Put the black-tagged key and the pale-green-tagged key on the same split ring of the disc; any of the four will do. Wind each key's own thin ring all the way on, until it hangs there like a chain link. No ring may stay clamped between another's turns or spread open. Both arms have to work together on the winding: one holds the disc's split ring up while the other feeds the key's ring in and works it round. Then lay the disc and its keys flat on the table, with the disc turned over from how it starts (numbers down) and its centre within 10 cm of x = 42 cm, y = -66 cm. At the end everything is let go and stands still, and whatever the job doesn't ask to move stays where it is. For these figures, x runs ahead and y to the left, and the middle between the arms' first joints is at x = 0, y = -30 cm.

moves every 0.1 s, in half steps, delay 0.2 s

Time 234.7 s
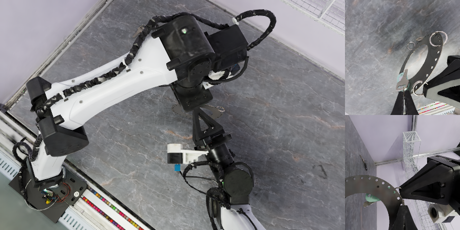C574 R515652295458482589521403491001 L510650301505600502543500410002

L502492499
L501492502
L501492502
L501496502
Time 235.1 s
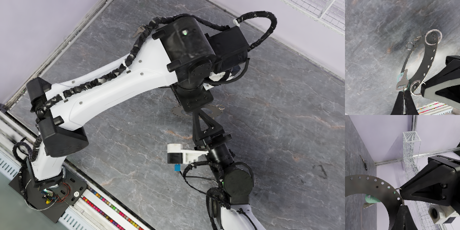C574 R515652295458482589521403491001 L511650300505600502544500410002

hold
hold
hold
hold
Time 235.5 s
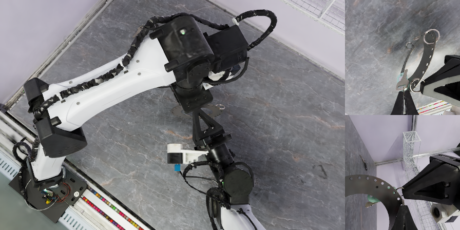C574 R515652295458483589521403491001 L511649300506600503544500410002

L504500502
L506500501
L507500500
L510498500
L510498500
L509500499
L504508499
L502510499
L503510500
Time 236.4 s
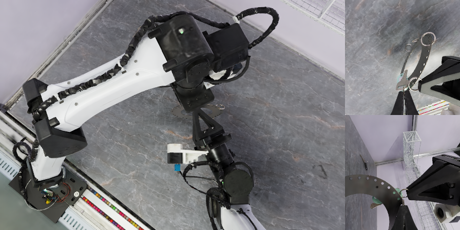C574 R515652295458483589521403491001 L511648300508600504543500410002

L503510500
L503510500
L502512499
L499514498
L496510498
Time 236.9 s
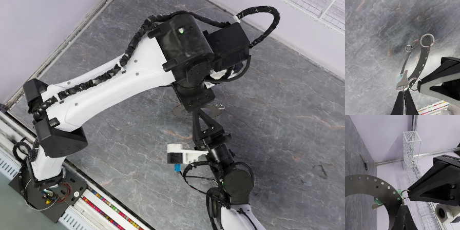C574 R515652295458483589521403491001 L512647300509600504543500410002

L496504498
L495500496
L495500496
L495500496
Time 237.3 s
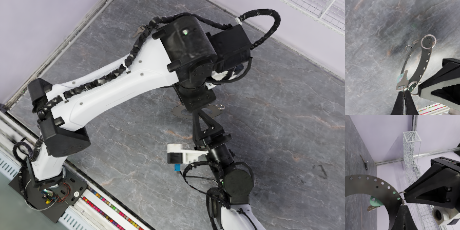C574 R515652295458483589521403491001 L512649300507600503543500410002

L494500499
L494500499
L494500499
L494500499
L494500499
L494500499
L492500496
L491500494
L491500494
L491500494
L494498495
L494498495
L494498495
L494496495
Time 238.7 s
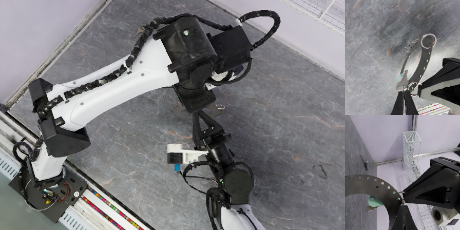C574 R515652295458483589521403491001 L512649300507600503543500410002

L496494498
L499488498
L497488500
L499490498
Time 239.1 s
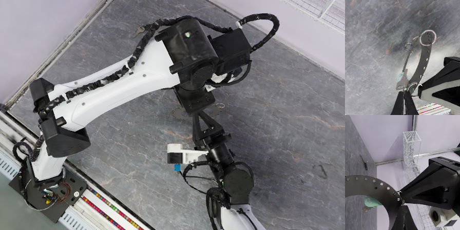C574 R515652295458483589521403491001 L512650300505600502543500410002

L500494500
hold
hold
hold
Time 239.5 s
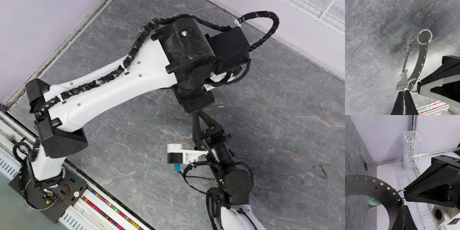C574 R515652295458483589521403491001 L511649300506600503544500410002

hold
L502502499
L502502496
hold
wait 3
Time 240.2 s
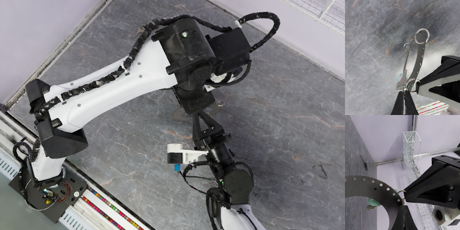C574 R515652295458483589521403491001 L512649299506600503543500410002

hold
hold
hold
hold
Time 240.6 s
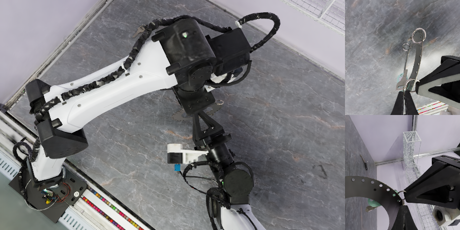C574 R515652295458483589521403491001 L512649299506600503543500410002

hold
L502500499
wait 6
L499504498
L499504498
L499504498
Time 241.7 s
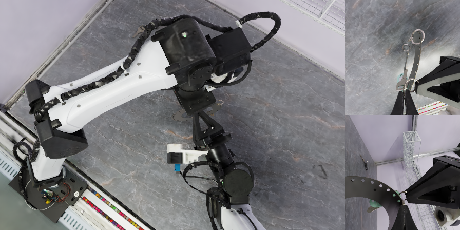C574 R515652295458483589521403491001 L512648299507600503543500410002

L497504500
L497504500
L497504500
L497504500
L497506500
L497506500
L497506500
L499506498
L500506500
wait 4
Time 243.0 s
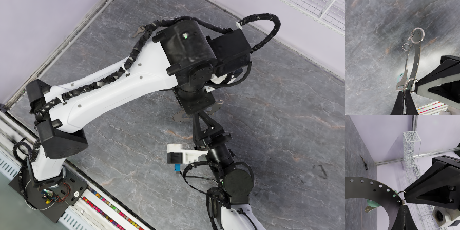C574 R515652295458483589521403491001 L512649299506600503543500410002

hold
L503500500
L503500498
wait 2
L504498499
L504496499
L504496499
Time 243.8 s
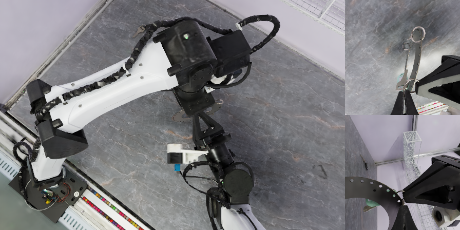C574 R515652295458483589521403491001 L511649299505600503544500410002

L504496499
L504496499
L504498499
L504496499
L504498499
L504498499
L504498499
L504498499
L504496499
L506498498
L506498498
L506498498
L506498498
L506498498
L506498498
L504498499
L504500499
L504500499
L504500499
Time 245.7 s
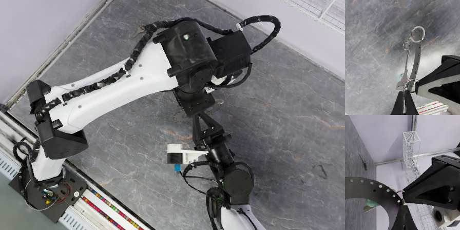C574 R515652295458482589521403490001 L511649298505600503544501410002

L504500499
L504500499
L504500499
L504500499
L507500500
L508500501
L508500501
L508500501
L508500501
L507500500
L506500501
L506500501
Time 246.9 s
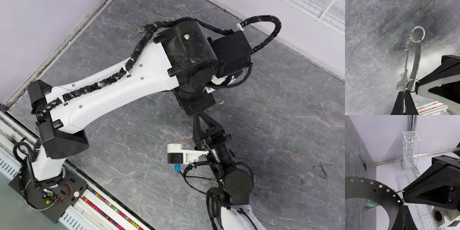C574 R516651295458482589521403490001 L512649298505600503544501410002

L506500501
L506500501
L506500501
L506500501
L506500501
L506500501
L506500501
L506498501
L507498502
L507498502
L506498501
L503498500
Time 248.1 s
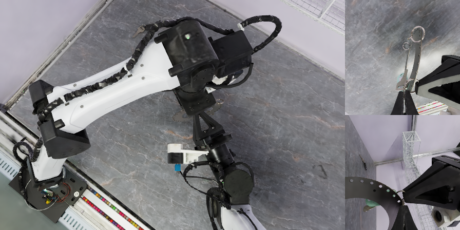C574 R516651295458482589521403490002 L512649298505600503544501410002

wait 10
L503498500
L503496500
L503496500
L503496500
L503498500
L503498500
L503498500
L503498500
L503498500
L503498500
L503498500
L503498500
hold
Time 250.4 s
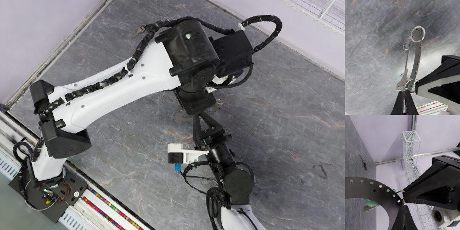C574 R516651295458482589521403490002 L512649299505600503544501410002

R500496500
hold
hold
hold
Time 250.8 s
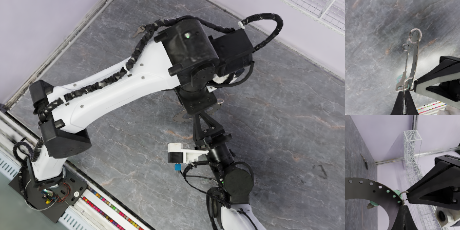C574 R516652296458483589521403492002 L512648299506600503544500410002

hold
L499500498
L499498498
hold
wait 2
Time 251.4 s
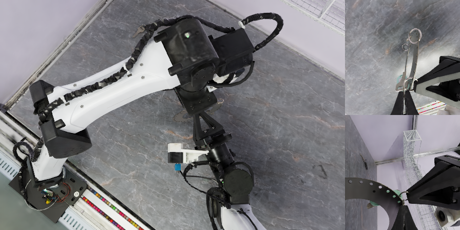C574 R516652296458483589521403491002 L512648299506600503544500410002

hold
hold
hold
hold
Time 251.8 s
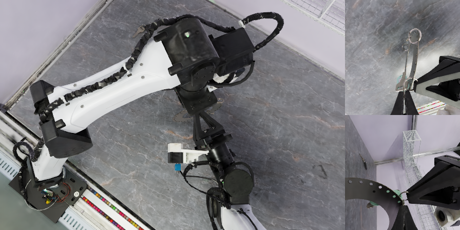C574 R516652296458483589521403491002 L513648299506600503544500410002

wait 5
L498502497
L499502496
L499500496
L499500496
L499502496
L499500496
L499500496
L499500496
L499500496
L499500496
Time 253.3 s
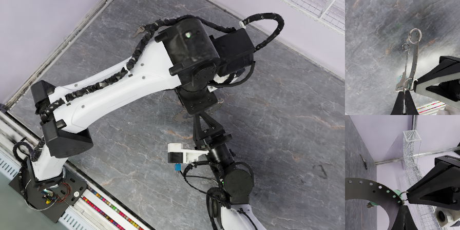C574 R516652296458483589521403491002 L513648299506600503544501410002

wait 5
L499500496
L500500493
L500500493
L501500494
L501500494
L500500493
L501500494
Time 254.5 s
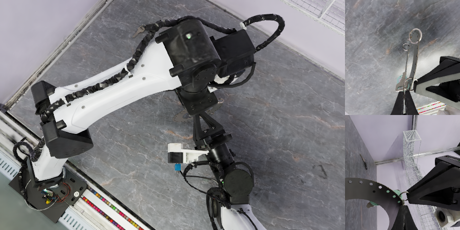C574 R516652296458483589521403491002 L513648299505600504544502410001

L501500494
L501500494
L501502494
L498500494
L498500494
L499500496
L499502496
L499500496
L500498493
L501494492
L500494493
L500496493
L500496493
L500496493
L500494493
L500496493
L500496493
L500496493
L500496493
L500496493
L500496493
L500496493
L500496493
L500494493
L500490493
L500490493
L500490493
L500490493
L500490493
L500490493
L500490493
L500490493
L500490493
L500490493
L500490493
L500490493
L500490493
L500490493
L500488493499502498499
L500486493
L500486493
L500486493
L500486493
L500486493
L500486493
L500486493
L500486493
L500486493
L500486493
L500486493
L500486493
L500486493
L500486493
R500502500 L500494493
R500506500 L500500493
R499506498 L500498493
R500504500 L500498493
L500496493
L501496494
L501496494
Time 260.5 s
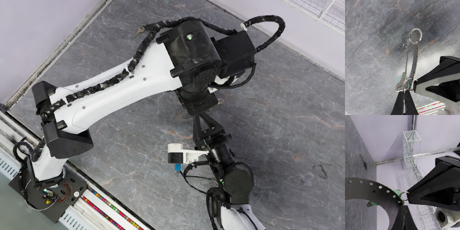C574 R516652295458482589521403491002 L512648299505600504544502410001

L500496493
L501496494
L501496494
L500496493
L501496494
L501496494
L501496494
L501496494
L501496494
L501496494
L501494494
L502494493500502493499
L504492495500502493499
R503496500 L504490495500502493499
R504494499 L510486497500502490499
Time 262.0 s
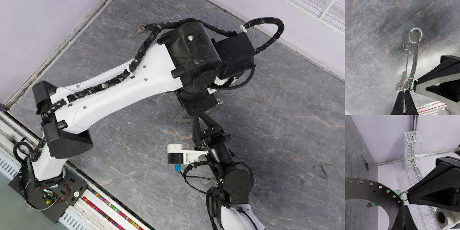C574 R515653295457483589521402492002 L512649298503600504544502410001

R504494499 L510486497500502490499
R506494501 L510486497500502490499
R506494501 L510486497500502490499
R504496499 L510486497500502490499
R504500499 L510486497500502490499
R506500501 L510486497500502490499
R504500499 L510486497500502490499
R503500500 L510486497500500490499
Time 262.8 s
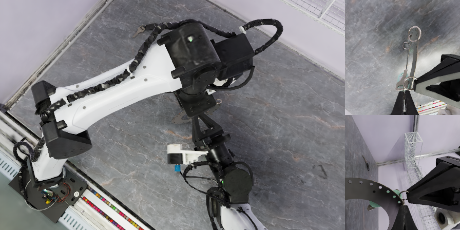C574 R515653295456483588521402492002 L511650298503600504544502410001

R504500502 L510486497500502490499
R504500502 L510486497500502490499
R504498502 L509486499500500490499
R504500502 L510486497500502490499
R504500502 L510488497501500492499
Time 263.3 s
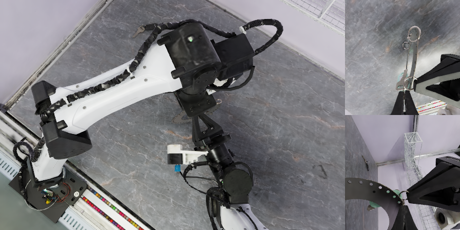C574 R515653295456483588521403491002 L511649298503600504544502410001

R504502502 L509488499501500492499
R504502502 L509490499500500493499
R504504502 L509492499500500493499
R504504502 L509492499500500493499
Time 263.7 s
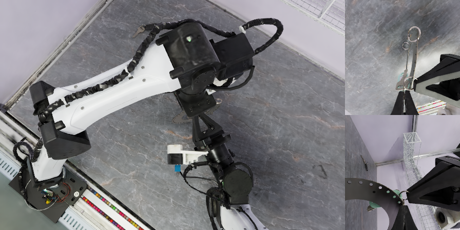C574 R515653295457482588521403490002 L511649298504600504544502410001

R503504500 L509494499500500493499
R501506502 L508494497
R501506502 L506494498
R501506502 L506494498
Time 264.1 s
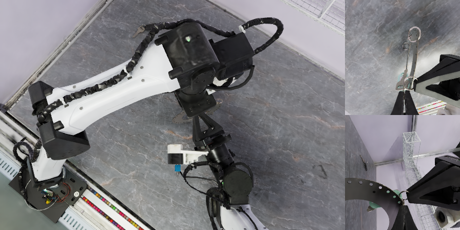C574 R515652295457482588521403490002 L512649298505600505544502410001

R501506502 L506496498
R501506502 L506496498
R501506502 L506496498
R501506502 L506496498
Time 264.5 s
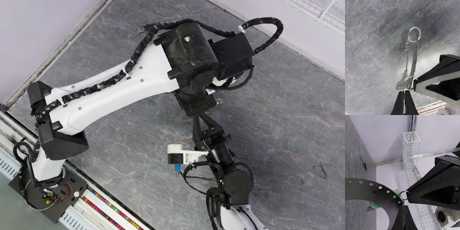C574 R516652295457481589521403490002 L512648298505600505544502410001

R501506502 L506496498
R500506500 L506496498
R501506502 L506496498
R500506500 L506496498500500493499
R500506500 L506496498502500489499
R500506500 L506496498504500485499
R500508500 L507496500505500484499
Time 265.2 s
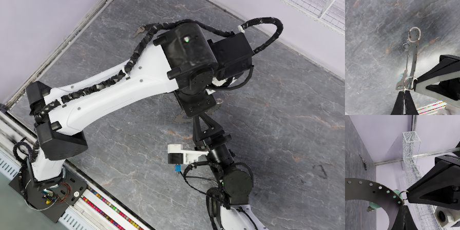C574 R516652295458481589521403489002 L512648298506600505544502410001

R500508500 L509496499505500484499
R500508500 L510496500505500484499
R500508500 L511496502507500482499
R497506500 L512496516511498482499
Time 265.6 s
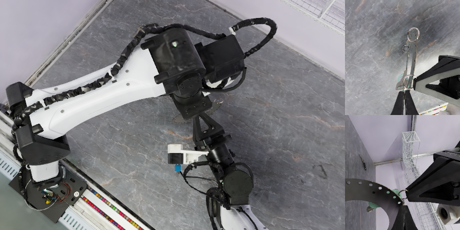C574 R516652295458481589521403489002 L511648297512599507543501410001

L510500520511496487499
R498494497 L510502530511494492499
R502486496 L499506556517488500499
R508486497 L483508572520482507499
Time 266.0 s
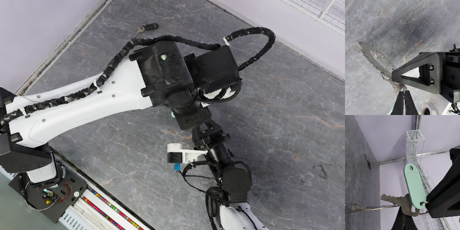C574 R515655296458485589521402493002 L514647289523597501538492408001

R509486499 L474508576524482512499
R508486497 L475510571524482512499
R506488498 L476510562524486512499
R505488496 L481508546520490510499
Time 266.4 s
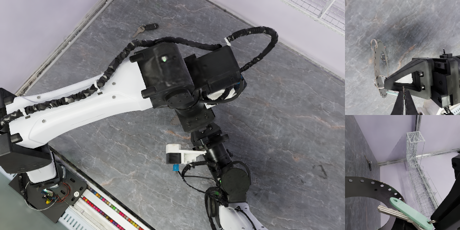C574 R514655296457485589521402493002 L516647290527596499538489408001

R504490499 L486508532517494510499
R504492499 L489508523513496508499
R504496499 L493508518510496507499
R502496499 L494506512506498505499
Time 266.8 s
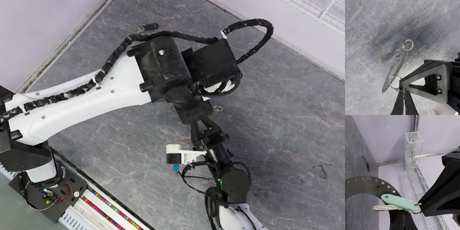C574 R515654295457483589521403492002 L514647294524597506541495409001

L496506505
L498506501
L499506498
L500506497
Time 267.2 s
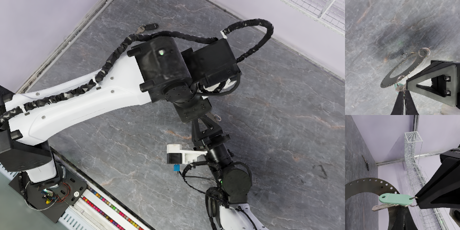C574 R515654295457483589521403491002 L513647297523597511542500409001

L500504497
hold
hold
hold
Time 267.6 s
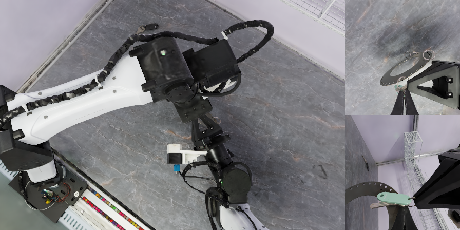C574 R515654295457483589521403491002 L513648297522597511543500409001

hold
hold
hold
hold
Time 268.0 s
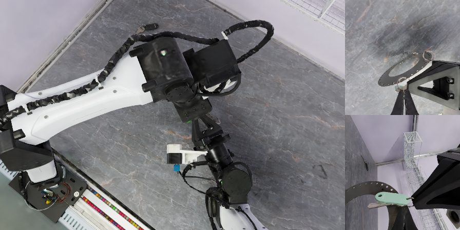C574 R515653295457482589521403491002 L513648297522597511543500409001

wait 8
L495498504
L495496506
L490496510
L486496515
L483498517498500504499
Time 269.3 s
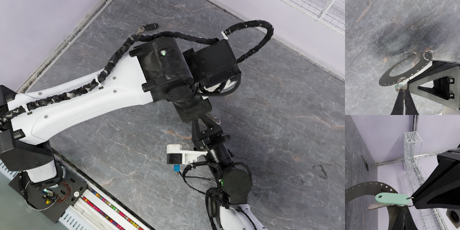C574 R515653295457483589521403491002 L513648297522597510543500409001

L481496519498500507499
R501498502505500494499 L485496516498502507499
R500498500508502487499 L492496516
R500498500510504480499 L495496511
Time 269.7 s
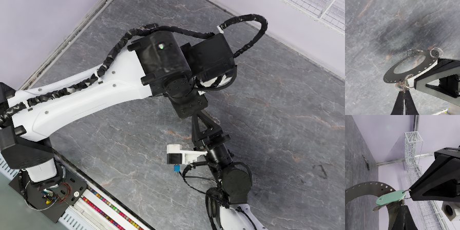C574 R515654295457483589521402492002 L511649299518598509544500410001

R500498500512504476499 L499496508
R500498500514504475499 L501498504
R500498500514504472499 L502500503
R500498500512504479499 L505498504504502495499
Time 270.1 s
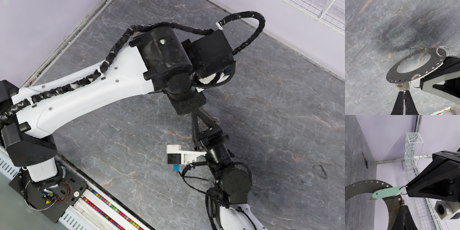C574 R515654295457483589513402488002 L509650300516598508544500410001

R500498500508502487499 L508494504502502493499
R500498500506500491499 L508490504502502493499
R500498500504500495499 L508488504504502492499
L508488504502502493499
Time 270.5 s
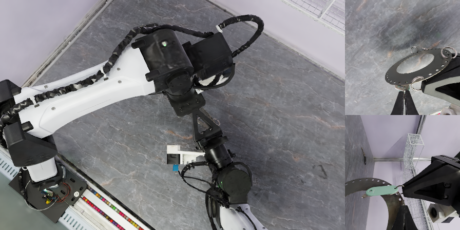C574 R515654295457483589504401484002 L509652300515599507544500410001

L505488504502502493499
L505486504502502493499
L505486504502502493499
L502486503504502495499
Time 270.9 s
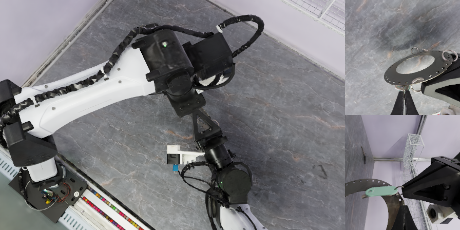C574 R515654295457483589503402483002 L510652300516598508544500410002

L501488502
L498488501
L498490501
L498492501
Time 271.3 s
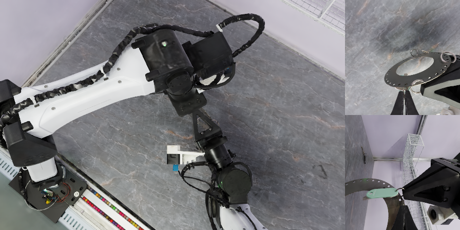C574 R515654295457483589502402482002 L510651300517598508543500410002

hold
hold
hold
hold
